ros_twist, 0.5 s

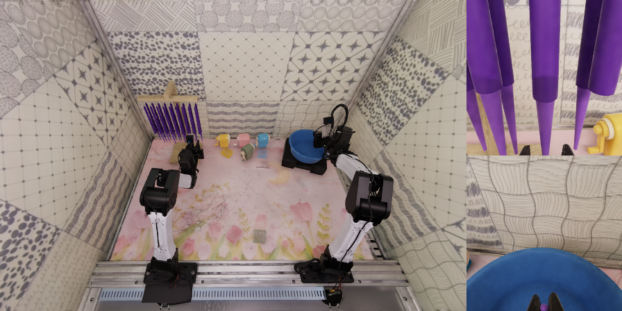R 575 -363 207, 93 16 -35, 16 -99 0, 8. L 565 253 159, 100 -2 -1, -2 -100 0, 22. Camera -119 61 881, 63 0 -77, 0 -100 0

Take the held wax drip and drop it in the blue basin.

right_twist: {linear: {x: 0.008, y: -0.004, z: -0.060}, angular: {x: -0.04, y: 0.17, z: -0.01}}
right_gripper: {position: 0.022}
left_twist: {linear: {x: 0.002, y: -0.001, z: -0.001}, angular: {x: 0.00, y: -0.01, z: 0.01}}
left_gripper: {position: 0.017}
